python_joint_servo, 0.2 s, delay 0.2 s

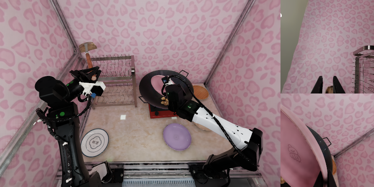R joints 43 86 81 -15 58 -21, 397 -130 363, 94 -27 -20, -10 -78 62, 6. L joints 19 68 91 -6 60 70, 315 261 564, 75 -65 13, 3 -17 -99, 18. Camera -96 80 871, 66 0 -75, -3 -100 -3
right.servo_j([0.755, 1.509, 1.405, -0.257, 1.015, -0.373])
right.gripper.move(0.006)
left.servo_j([0.331, 1.187, 1.580, -0.112, 1.040, 1.230])
left.gripper.move(0.018)

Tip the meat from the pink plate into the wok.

right.servo_j([0.785, 1.503, 1.694, -0.750, 0.865, 0.087])
right.gripper.move(0.000)
left.gripper.move(0.000)
